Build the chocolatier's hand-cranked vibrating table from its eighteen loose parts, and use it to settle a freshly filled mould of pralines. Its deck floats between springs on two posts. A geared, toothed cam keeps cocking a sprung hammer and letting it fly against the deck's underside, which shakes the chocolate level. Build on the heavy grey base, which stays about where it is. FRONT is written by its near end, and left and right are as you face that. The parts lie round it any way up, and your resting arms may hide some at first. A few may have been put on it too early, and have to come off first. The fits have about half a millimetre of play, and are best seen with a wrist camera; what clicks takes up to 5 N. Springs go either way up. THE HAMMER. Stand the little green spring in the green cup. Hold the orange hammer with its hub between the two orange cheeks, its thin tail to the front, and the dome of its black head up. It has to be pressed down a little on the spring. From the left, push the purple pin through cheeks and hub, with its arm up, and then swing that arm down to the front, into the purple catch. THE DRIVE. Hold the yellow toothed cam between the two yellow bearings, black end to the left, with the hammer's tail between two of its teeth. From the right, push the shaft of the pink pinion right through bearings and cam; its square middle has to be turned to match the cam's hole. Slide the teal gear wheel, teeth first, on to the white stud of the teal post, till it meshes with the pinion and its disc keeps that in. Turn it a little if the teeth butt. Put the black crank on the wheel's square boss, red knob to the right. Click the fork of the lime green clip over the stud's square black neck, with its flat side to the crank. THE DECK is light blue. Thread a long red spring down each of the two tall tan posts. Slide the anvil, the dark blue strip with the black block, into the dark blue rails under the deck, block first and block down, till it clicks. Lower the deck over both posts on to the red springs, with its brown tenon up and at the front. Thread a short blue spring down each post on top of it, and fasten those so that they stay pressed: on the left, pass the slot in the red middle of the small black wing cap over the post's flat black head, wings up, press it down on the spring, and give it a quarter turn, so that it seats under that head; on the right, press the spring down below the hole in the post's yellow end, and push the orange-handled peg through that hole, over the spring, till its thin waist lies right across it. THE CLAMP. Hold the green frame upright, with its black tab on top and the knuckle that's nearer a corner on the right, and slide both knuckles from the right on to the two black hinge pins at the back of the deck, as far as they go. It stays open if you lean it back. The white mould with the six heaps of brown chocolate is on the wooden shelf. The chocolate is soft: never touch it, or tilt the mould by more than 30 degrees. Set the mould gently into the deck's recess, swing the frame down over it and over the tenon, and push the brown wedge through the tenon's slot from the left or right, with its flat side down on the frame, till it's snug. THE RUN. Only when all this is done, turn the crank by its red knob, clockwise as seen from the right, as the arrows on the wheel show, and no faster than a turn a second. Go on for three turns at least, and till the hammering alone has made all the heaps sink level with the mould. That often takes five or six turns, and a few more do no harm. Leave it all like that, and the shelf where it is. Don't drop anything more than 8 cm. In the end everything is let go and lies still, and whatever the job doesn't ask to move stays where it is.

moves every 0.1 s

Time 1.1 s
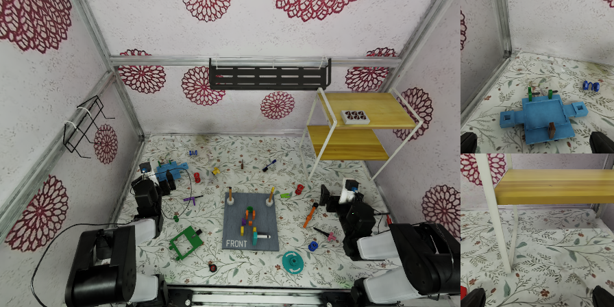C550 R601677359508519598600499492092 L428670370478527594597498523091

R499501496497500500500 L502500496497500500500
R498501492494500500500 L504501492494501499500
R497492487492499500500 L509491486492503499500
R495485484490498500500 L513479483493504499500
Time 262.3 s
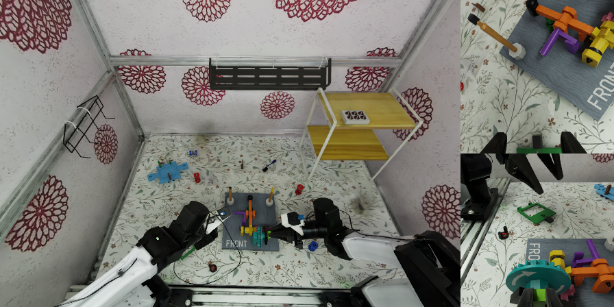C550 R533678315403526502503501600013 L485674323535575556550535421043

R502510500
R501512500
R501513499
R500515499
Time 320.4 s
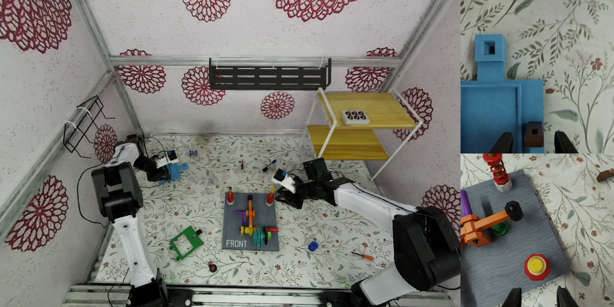C550 R546681352437572529543501591033 L432696386545587519537502407033

L504509498
L503507499
L502507498
L502507498
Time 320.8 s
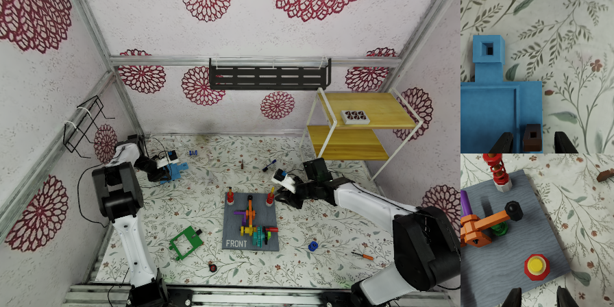C550 R546681352437572529543501591033 L432697386545587519537501407033

L502507498
L502506498
L502505499
L501503500
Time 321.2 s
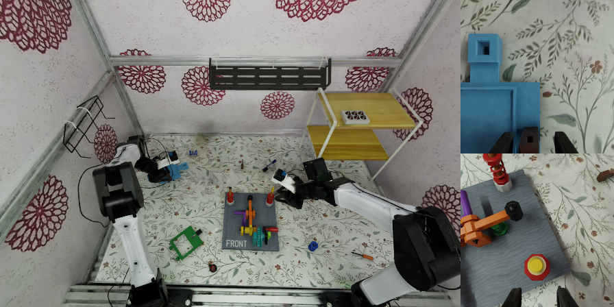C550 R546681352437572529543501591033 L433698386545587519538500408033

L500502500
hold
hold
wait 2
L500501499500500500467
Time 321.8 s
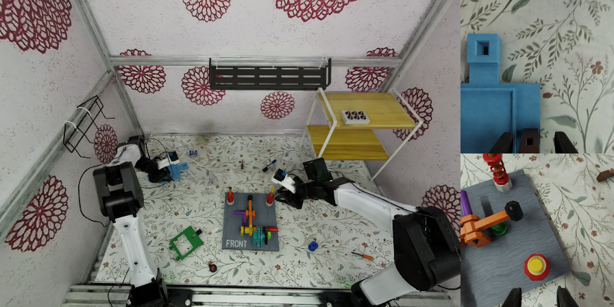C550 R546681352437572529543501591033 L433698386545587519538500408023

L499501500500500500467
L500500499500500500487
L500500499500500500487
L500501499500500500487
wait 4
R509495493499504499500 L501494496499500499490
R518490486498507497500 L502488494498500499490
R527484478497511496500 L508476491498501499490
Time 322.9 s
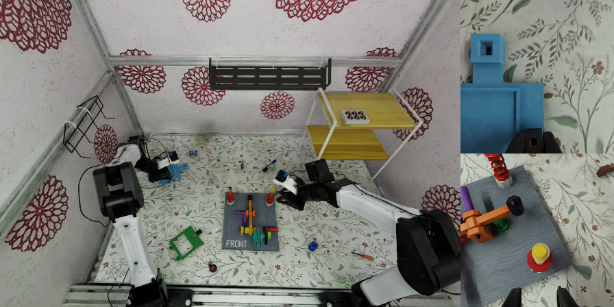C550 R548680350439573530545501589033 L433698386545587519538500408014

R532479475497514495500 L513465490498502499490
R528484479496512495500 L522455485498503499490
R522493483495510495500 L529446485500504500490
R517501487494508496500 L527443489504504501490
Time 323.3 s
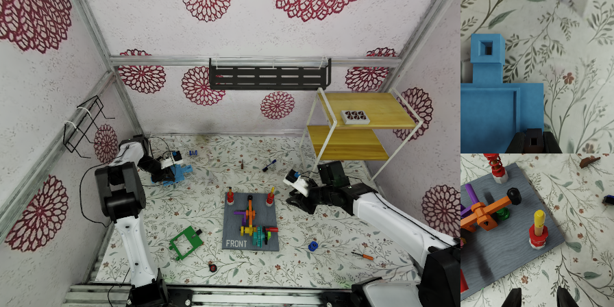C550 R555674345444575535554500584033 L440693382548587512535494407014

R512503490495506497500 L527442489505504502490
R508502493497504498500 L527446487504504501490
R505500495499503498500 L528450485503504501490
R504500496 L530451484503504501490
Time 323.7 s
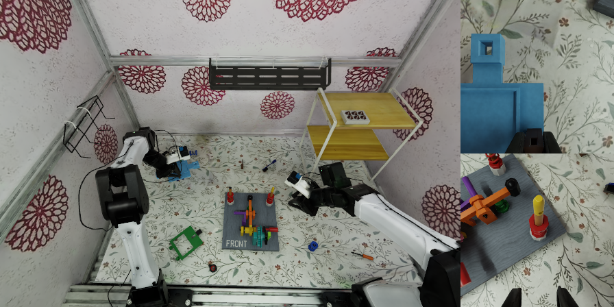C550 R556675344446577535556502583033 L447683379548587511531495405014

R504499497 L531450484504504501490
R503499497 L529451484505503501490
R502499497 L532454484506504501490
R501500498 L534458484506504501490
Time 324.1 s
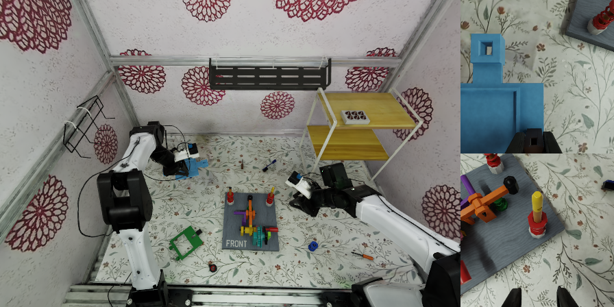C550 R557674343448577536557501582033 L458674374548587509526496403014

L533462486506504501490
L534467485506504501490
L535470484506504501490
L535472484506504501490
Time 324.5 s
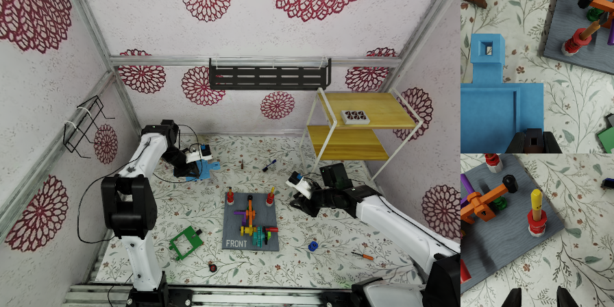C550 R557675343448578536558501582033 L472668368549587504518495402014

L536471485507504501490
L536471486507503501490
L535471486508503501490
L536472487508503500490
